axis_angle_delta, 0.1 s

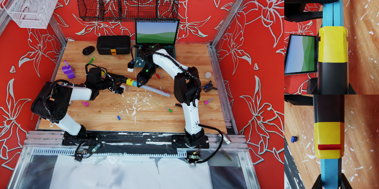R 305 -14 107, -29 42 -86, 81 -37 -45, 24. L 347 95 94, 52 -77 -37, -44 12 -89, 33. Camera -154 -33 869, 46 0 -89, 2 -100 1

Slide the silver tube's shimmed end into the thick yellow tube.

right position: 0.1 0.7 0.0; rotation: 0.62 -0.75 0.23 0.3; gripper: 1.9
left rotation: -0.51 -0.54 -0.67 0.1; gripper: 2.1
